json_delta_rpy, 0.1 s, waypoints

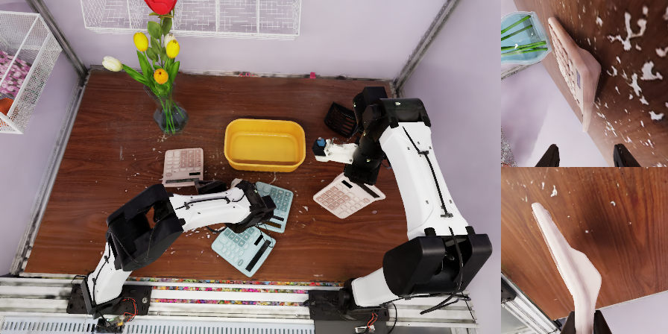R 279 -295 190, -3 -7 -100, 92 -39 0, 15. L 279 96 67, 59 64 -49, -58 -9 -81, 45. Camera -19 -35 840, 44 -1 -90, 2 -100 2

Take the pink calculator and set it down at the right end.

{"right": {"position": {"x": -18.1, "y": -39.0, "z": -18.5}, "rotation": {"roll": -9.5, "pitch": 10.9, "yaw": 10.1}, "grip": 0.00}, "left": {"position": {"x": -1.1, "y": 1.6, "z": -3.8}, "rotation": {"roll": 2.1, "pitch": 1.4, "yaw": 0.3}, "grip": 0.50}}
